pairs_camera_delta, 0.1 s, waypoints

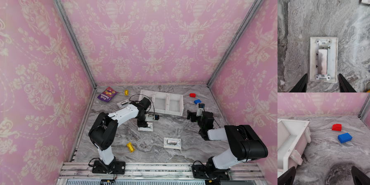R 425 143 926, 4 -44 90, 100 1 -4, 93. L 43 223 886, 26 57 78, 0 81 -59, 51. Camera 897, -3 -65 -76

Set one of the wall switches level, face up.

L: position x=+2 y=+4 z=+8 rotation rx=+0.4 ry=-0.1 rz=-0.4 grip=-1
